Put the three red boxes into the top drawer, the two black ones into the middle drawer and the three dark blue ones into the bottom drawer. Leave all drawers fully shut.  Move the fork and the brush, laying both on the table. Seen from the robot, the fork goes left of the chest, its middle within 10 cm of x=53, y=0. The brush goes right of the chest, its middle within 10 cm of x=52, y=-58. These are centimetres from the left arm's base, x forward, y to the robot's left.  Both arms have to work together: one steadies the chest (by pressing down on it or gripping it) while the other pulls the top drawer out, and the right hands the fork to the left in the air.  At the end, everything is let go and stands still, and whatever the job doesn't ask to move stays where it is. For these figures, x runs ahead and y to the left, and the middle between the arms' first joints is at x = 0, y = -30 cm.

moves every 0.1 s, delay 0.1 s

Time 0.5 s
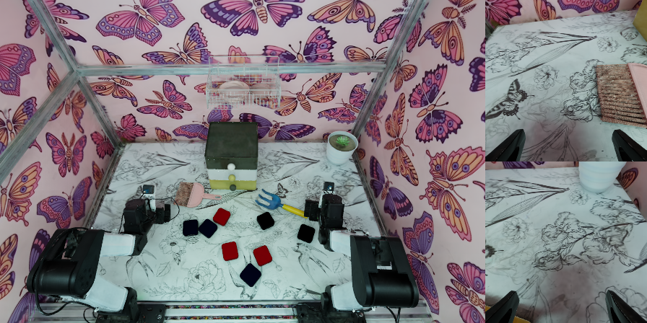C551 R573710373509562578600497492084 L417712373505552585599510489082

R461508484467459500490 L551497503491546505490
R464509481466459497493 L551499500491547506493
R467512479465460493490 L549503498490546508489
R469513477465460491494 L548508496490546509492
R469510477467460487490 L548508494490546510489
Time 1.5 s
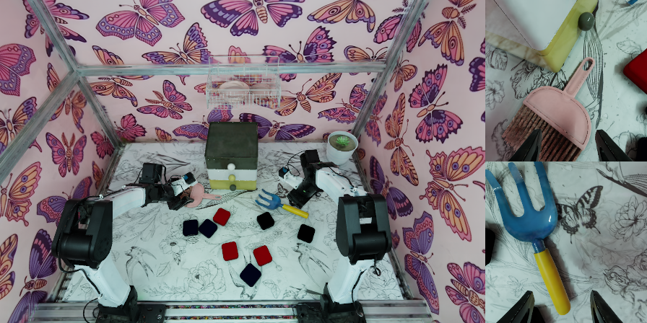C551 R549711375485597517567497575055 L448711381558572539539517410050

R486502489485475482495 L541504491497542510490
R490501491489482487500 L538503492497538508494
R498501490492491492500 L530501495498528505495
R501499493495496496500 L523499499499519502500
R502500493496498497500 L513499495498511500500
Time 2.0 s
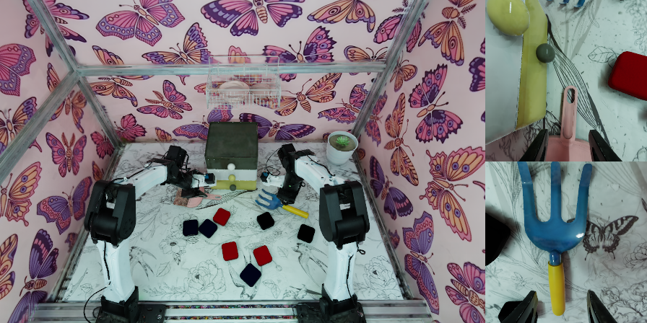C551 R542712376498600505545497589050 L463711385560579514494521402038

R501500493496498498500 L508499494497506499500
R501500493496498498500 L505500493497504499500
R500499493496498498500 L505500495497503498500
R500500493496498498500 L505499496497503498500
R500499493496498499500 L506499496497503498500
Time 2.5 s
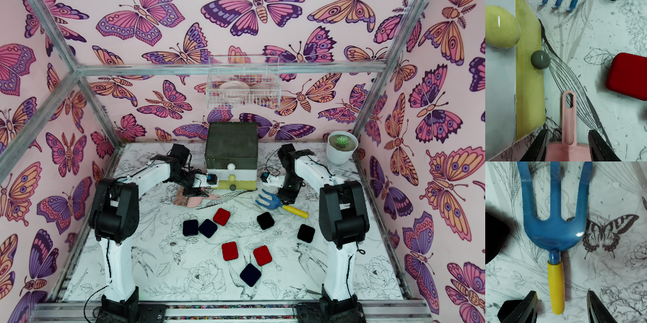C551 R542712376499600504544497590050 L464711384559580510489521403038

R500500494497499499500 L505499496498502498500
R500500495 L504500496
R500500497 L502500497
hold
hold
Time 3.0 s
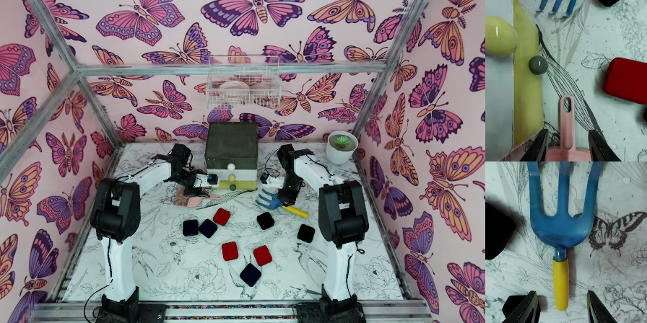C551 R542711374500600501543499590050 L466711384561579508487520403038

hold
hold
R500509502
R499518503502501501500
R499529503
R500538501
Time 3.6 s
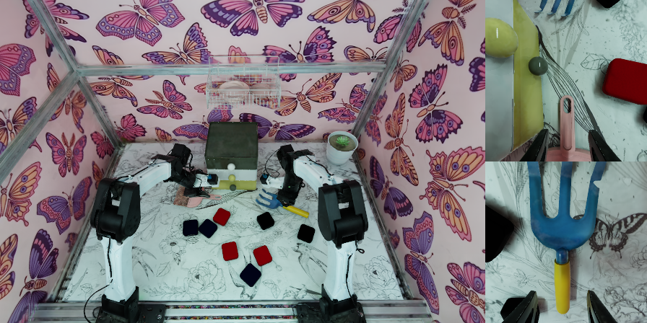C551 R542714374500600502543499590050 L466711384561579508487520403038

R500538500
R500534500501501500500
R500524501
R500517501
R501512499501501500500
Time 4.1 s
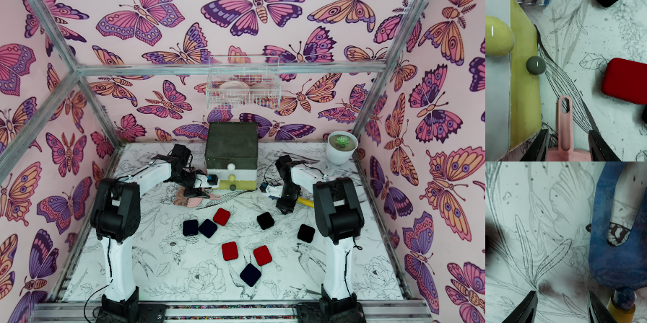C551 R542725373500600500543500590050 L466711383561579507487519403038

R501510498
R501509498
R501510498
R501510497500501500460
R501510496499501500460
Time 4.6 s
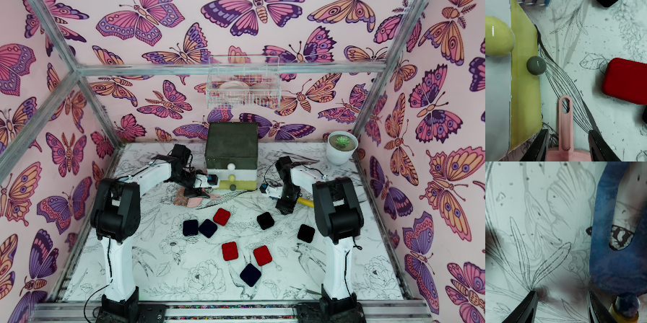C551 R542726373500600501543499590040 L466711383561579508487519403038

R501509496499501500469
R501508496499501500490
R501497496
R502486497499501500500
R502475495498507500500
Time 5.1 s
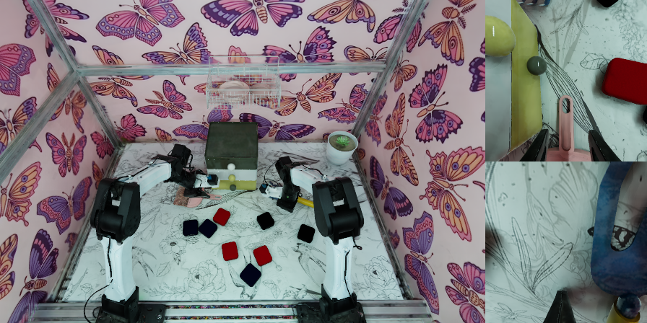C551 R542726373500600500543500590000 L466711383561579508487519403038

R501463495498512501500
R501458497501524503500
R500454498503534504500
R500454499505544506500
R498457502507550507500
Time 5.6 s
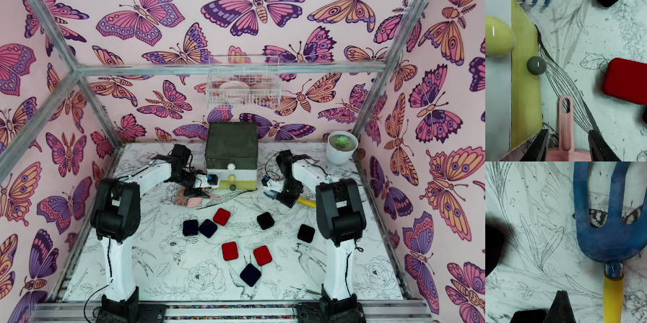C551 R542715373500600500564500577000 L466711383561579508487519403038

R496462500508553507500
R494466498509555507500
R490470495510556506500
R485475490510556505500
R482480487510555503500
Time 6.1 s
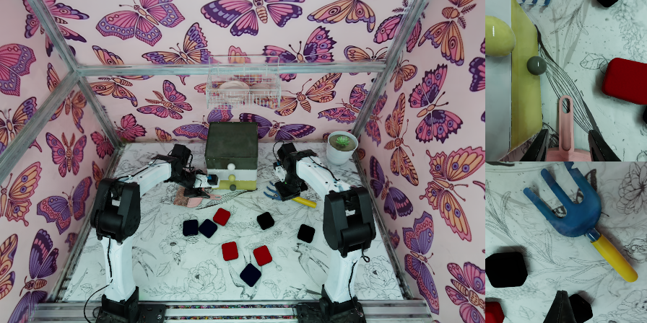C551 R539705371498600509596499526000 L466711383561579508487519403038

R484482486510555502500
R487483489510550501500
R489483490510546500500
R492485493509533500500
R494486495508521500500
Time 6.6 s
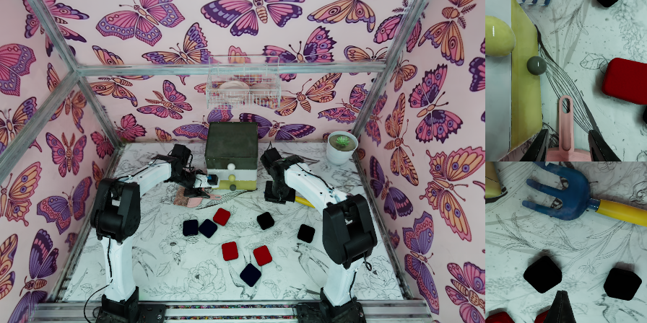C551 R531701366505599515598498479000 L466711383561579508487519403038

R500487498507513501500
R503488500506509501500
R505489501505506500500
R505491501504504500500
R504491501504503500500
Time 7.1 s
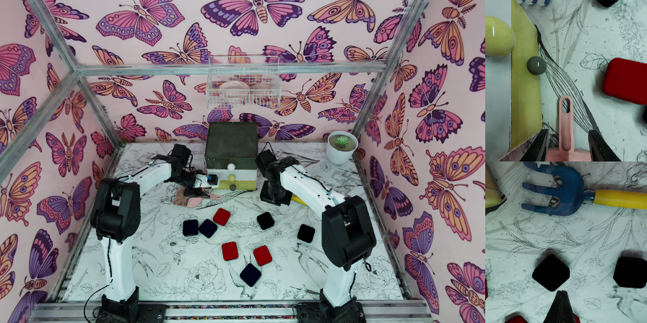C551 R529700365507598516595499468000 L466711383561579508487519403038

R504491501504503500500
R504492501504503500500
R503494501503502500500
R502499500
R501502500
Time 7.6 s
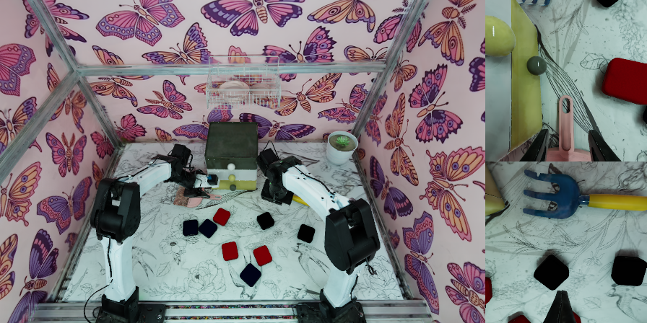C551 R530697365508598520594500465000 L466711383561579508487519403038

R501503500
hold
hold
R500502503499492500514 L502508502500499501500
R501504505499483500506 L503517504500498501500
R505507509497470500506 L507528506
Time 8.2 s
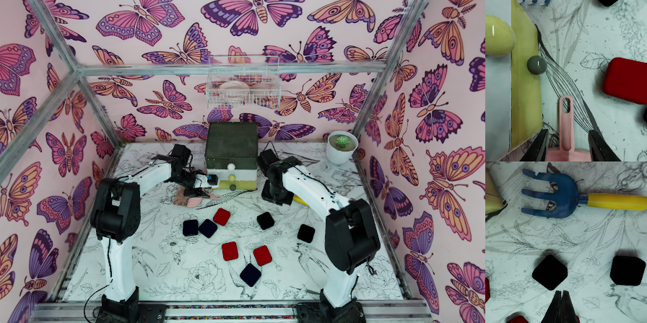C551 R531698365508598520595498469008 L466712384561579509487520403038

R509510513496460501500 L512537507500498500500
R513512517494453501512 L514540505
R514516518493448501509 L513539503498499500500
R513519518491445500513 L509528503
R513518520492445500508 L507521503499499500500
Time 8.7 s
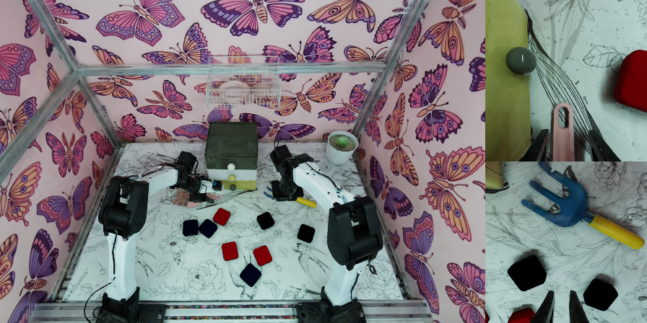C551 R539702370501599514599497516020 L469723385560579509488520403038

R513515521493445499512 L505516501
R514514519493445499508 L504514500
R515515518492446498513 L504515498
R516516517491447497509 L503517498497500501500
R515516516492452497511 L502517497497500501462
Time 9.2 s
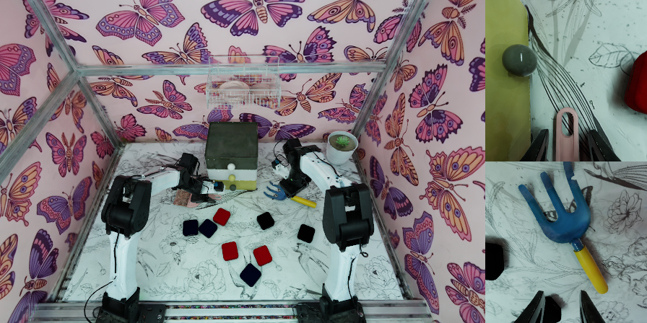C551 R547707380500600507572495569040 L470724386561579510489521403038

R514516514493456497507 L502517496496500501462
R511513510494467498506 L502515496496500501480
R508511508495477499500 L502514496496500501480
R503508504496487500500 L503504496496501501480
R500507501496494501500 L503493496496502501490
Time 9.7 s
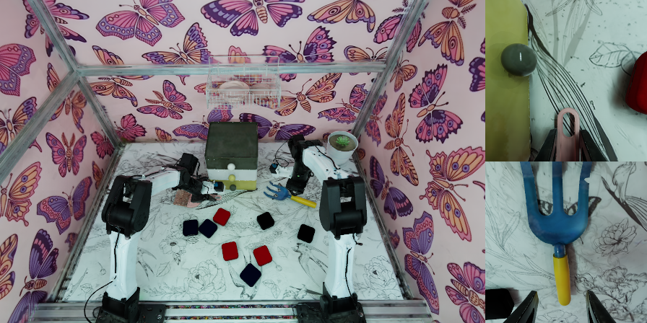C551 R552710385502600504545495589048 L470725386561579510489521403021

R499506499496497502500 L503483495496502501490
R498506499496498502500 L503473495496502501490
R498507499496498502500 L503470500500501500490
R498507499496498502500 L504468504503501499490
R498507498497499502500 L503472504504501499490
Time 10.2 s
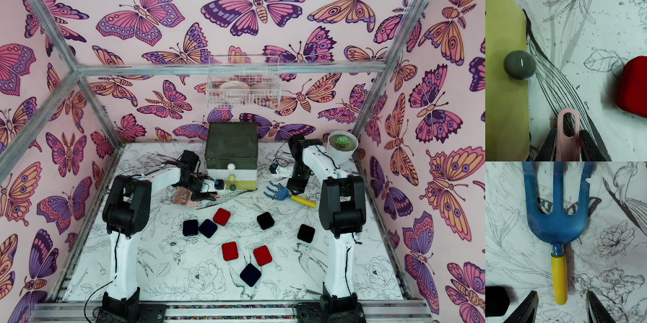C551 R552710386503600503542496591048 L470722384559580505488515402021

R498504498498499502500 L504474505504501498490
R498501498 L504475506505501498490
R498500499 L504476506505501498490
L504477506505501498490
L504477506505501498490
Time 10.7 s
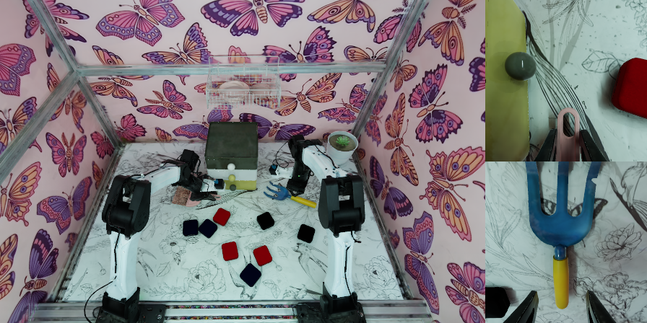C551 R551711385501600501541499591048 L470721384559580505488515402021

L504479506505501498490
L503486504503501499490
L502495501
L501502498
L500504498
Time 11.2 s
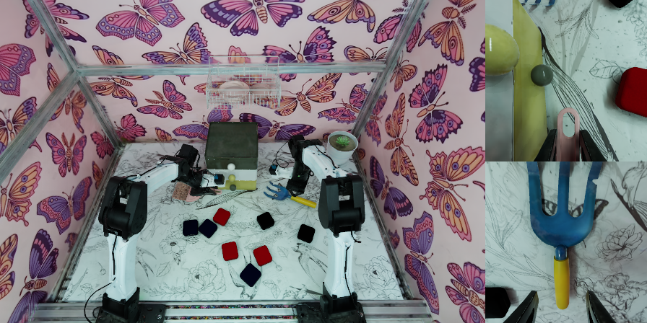C551 R551711385501600501541499591048 L471714386560579508487520403021

L500504499
L500504499
L500504500
L500504500
L500504500
L500504500
L500503500
L500503500
R500510502 L493504492498498500490
R500519503502500501500 L486506484496496500490
R499530503 L476500463493494500490
R499539502 L470485449493493499490
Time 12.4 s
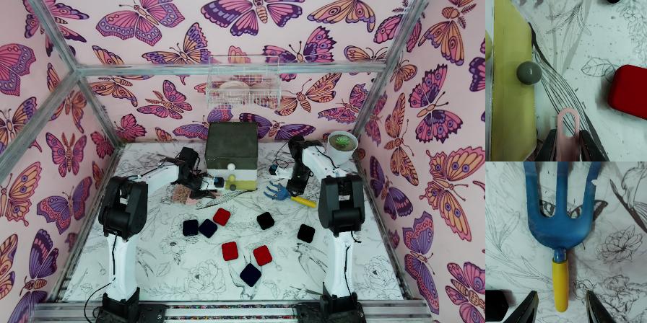C551 R552715385501600501541499591048 L469719379559581503487513402021

R499536503 L464471439494492498490
R499533503 L464467435495492497490
R499525502501499501500 L464482430494493498490
R499518502 L463497426493495499490
R499513502 L465512432495495499490
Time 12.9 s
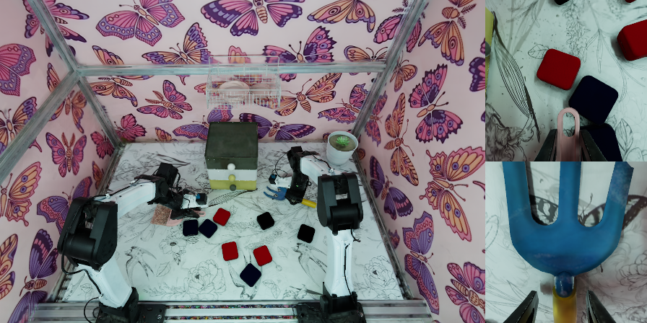C551 R552726384501600500541499591048 L454711354559580503496507400021

R499509499 L467518439497495498490
R499508499 L475523456499496498490
R499510499 L482526471502497498490
R499509498499499500460 L491528485501498499490
R499509497499499500460 L495529491500498499490
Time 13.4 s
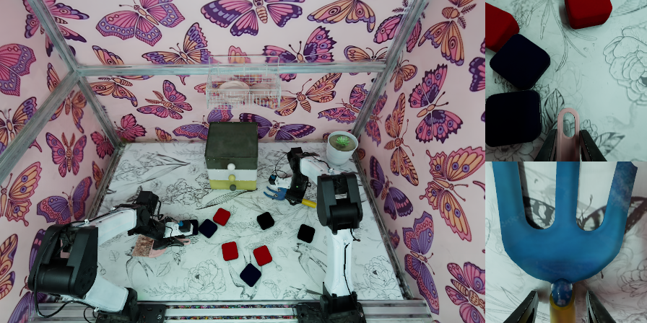C551 R552726384500600501541499591030 L444721334559581501502500400021

R500509497499499499471 L498521495499499499490
R500508497499499499481 L498517494
R500498498499500499481 L498512491496499499525
R500487498499500499481 L498509489496499499525
R497477496499505500490 L498507489495499500521
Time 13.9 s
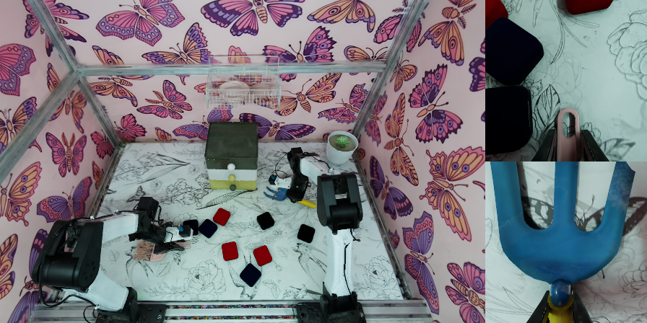C551 R552726384500600500541500591020 L444725334560580502502502400034

R495467494499510500490 L498504490496499500500
R489463491501521501490 L497495492497499501500
R485461488503531502490 L496487494
R476461483506540503490 L495478494497498500500
R470466478507546504490 L494470497498496500500
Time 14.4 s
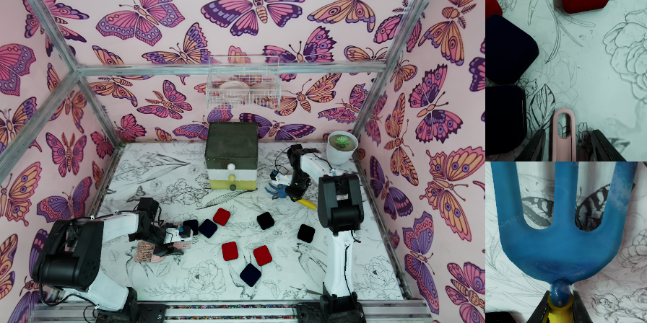C551 R551720381500600498558501581020 L444724333560580501501500400044

R468474472506549504490 L503469500498488497500
R468478473506550504490 L513470502498481495500
R470478475507551504490 L530473503498473490500
R471477476508552503490 L543477503499467486500
R472476477508552502490 L549480502500463483500
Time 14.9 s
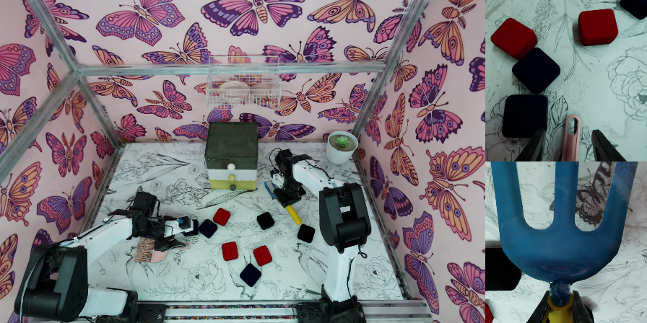C551 R539712367500600501594500534020 L451711334563576514519503402044

R473477477509552501490 L548479507502460482500
R475479476508552500490 L546477512504458482500
R477480474508551500490 L544475515506456482500
R479480475508547499490 L542475516508456482500
R482481476507543498490 L539474516510455481500
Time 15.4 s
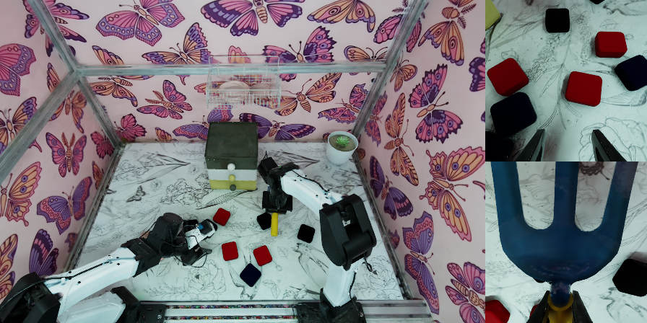C551 R527707356502600506598499479020 L474707328565567537549500413044

R487483482506531498490 L537475515511456482500
R492486487506522498490 L535477514511457483500
R498487495506512499490 L535475514512458484500
R500487500506505499490 L539467514515459483500
R502488502506502499490 L539466511515463484500
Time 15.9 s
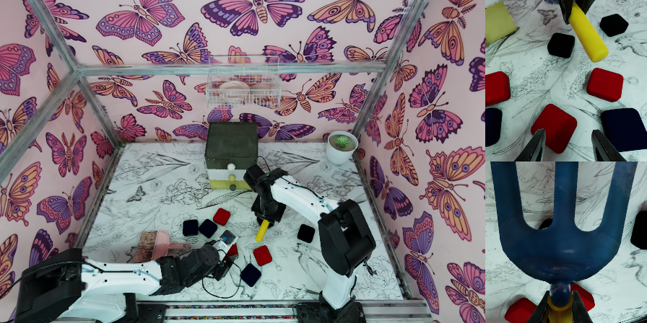C551 R522705350505600506590498456020 L491706323554559560572503431044

R502489502505501499490 L536471508514467486500
R502489502505500499490 L527477507511475489500
R502489502505500499490 L519484505507483492500
R502489502505500499490 L504490506505488495500
R502490502505500499490 L496493507504491497500
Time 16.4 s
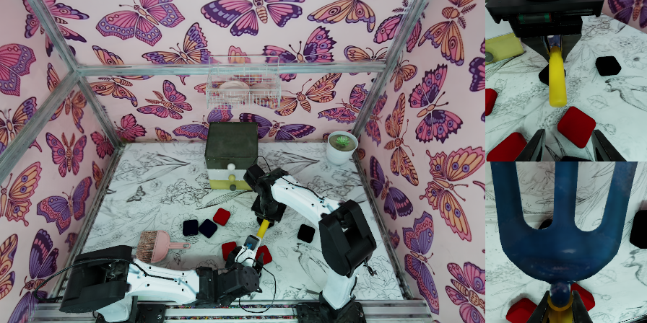C551 R522704351505600508589499455020 L510700321545546577586500449044

R501493501504500499490 L492495507504492498500
R501497500 L493495507504493499500
L494495506503494499500
L494496506503494499500
R500502499 L496496505503495498500
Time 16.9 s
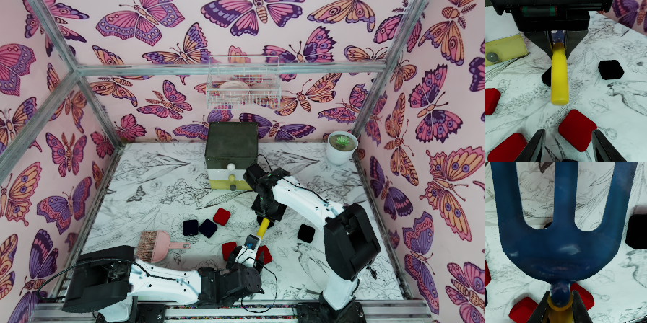C551 R522702351506599512589500455020 L509699322542545579588501452044

R500502499 L498496504502496499500
R500502499 L499497502
L500497501
hold
hold
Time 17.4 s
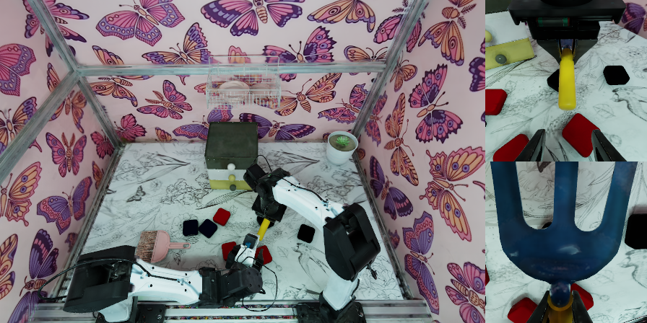C551 R523702351506599511589499455020 L508698323539542582590501456044

hold
L503503505498503502500
L506506511496504503500
L513506520495504502500
L518506527496504501500
L518508526497504500500
L516509523498503500500
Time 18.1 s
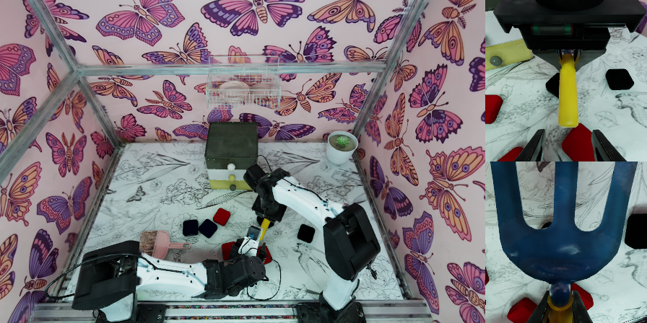C551 R523702351507599511589499455020 L511700331539546580590500456044

L512506515499503499500
L510503511
L506500506500503499460
L505499505500502499460
L504499503500502499476
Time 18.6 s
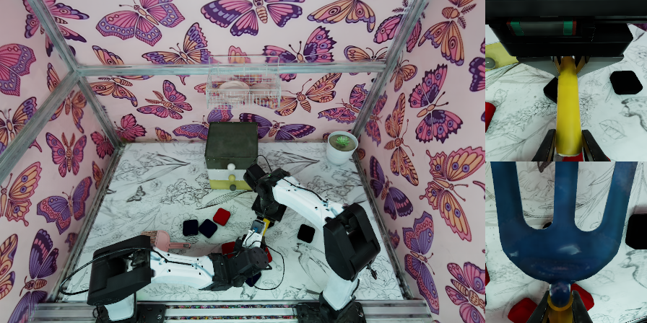C551 R522702351506599512589500455020 L513702334539547579590500456022

L504500503500501499479
R500500500499500500532 L504500503500501499479
R500500500499500500532 L504500502500501499479
R500500499499500500525 L503500502
R501500499 L503498502
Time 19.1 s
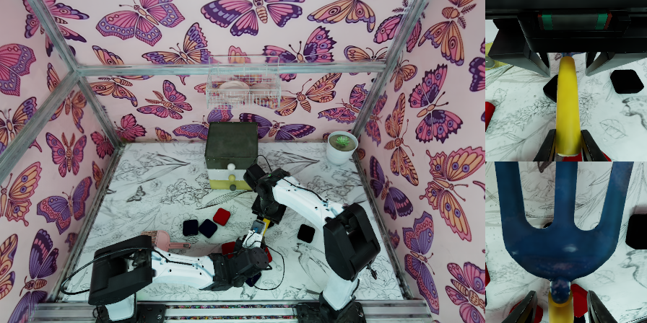C551 R522702351506599512589500455051 L513703334539547579590501456022

R501494497 L503497501
R502487496498500499500 L503497501
R503475494499498498500 L503497501
R504464494500496498500 L502497501
R513462497506489497500 L487499502500496499490
R522463500511483496500 L471501502500492499490
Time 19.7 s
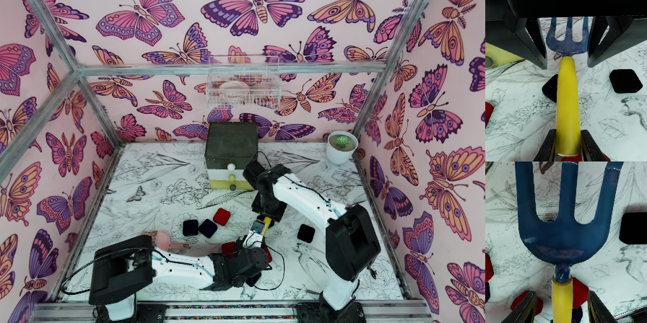C551 R522696350507599511590499457051 L513703334539547579589501455022

R537471503518475494500 L448504502500487500490
R548481505522469491500 L430504502500483500490
R555490506524465491494 L418502503500479500490
R553490509526462493494 L411503503500478500490
R549489509528460496494 L407507502500478502490
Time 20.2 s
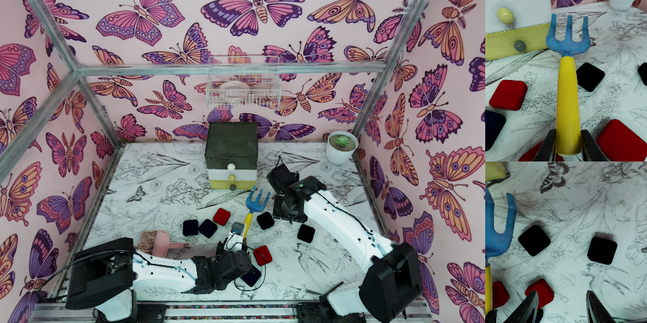C551 R542688347504594535599500490045 L491705334527549583595500469022

R545488508529457498500 L405510500500478503490
R539488506528460500500 L410511501499480503490
R534488506526463501500 L413510502499481503490
R525491507520472502500 L427508515500484502490
R518494506514481502500 L440506525500487501490
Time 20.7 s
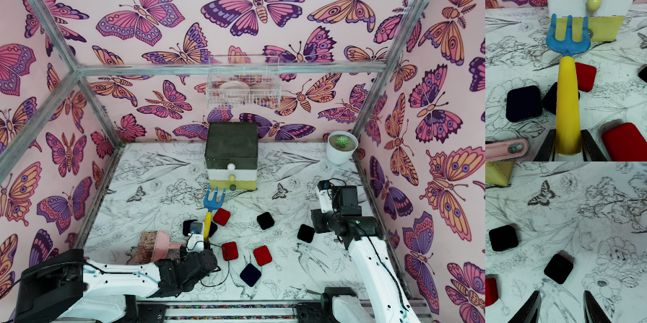C551 R564687345491582556599499517043 L462707335509550586600498490022

R506496507509488502500 L456504546501488501490
R501496507506494501500 L469501560501489500490
R498496507505496501500 L472503569501488500490
R498496507505498501500 L474503572501488499490
R498496507504498501500 L474500573501487498490
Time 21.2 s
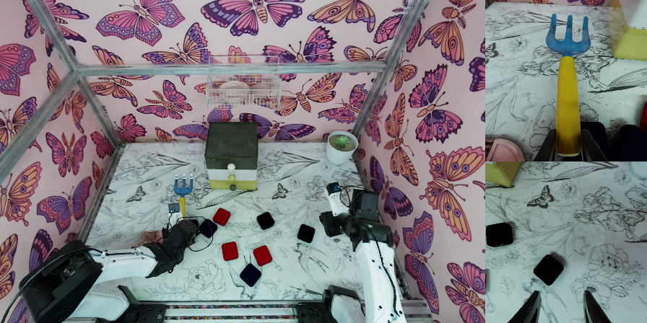C551 R568687345485579559597499525043 L439712359483553583598501519022

R498496506504498501500 L471502571501486499490
R499496506504499501500 L472506566500486499490
R500496506504499501500 L473511560500486499490
R492498505503497501500 L480516546501489498490
R485501503502496500500 L486519534503492498490
